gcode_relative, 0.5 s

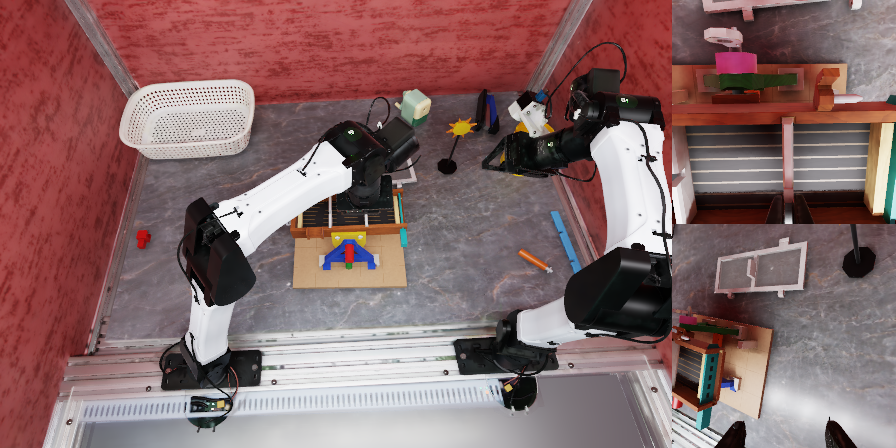R 309 -284 242, 37 45 -81, 12 -89 -44, 43. L 271 -29 174, 23 -9 -97, -6 -100 7, 4. Camera -133 34 831, 49 0 -87, -5 -100 -2

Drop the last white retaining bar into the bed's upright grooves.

T1 G91 G1 X0.0 Y0.0 Z0.0 A0.0 B0.0 C0.0 S43.4
T2 G91 G1 X0.1 Y-1.4 Z-7.2 A0.0 B0.0 C0.0 S0.0
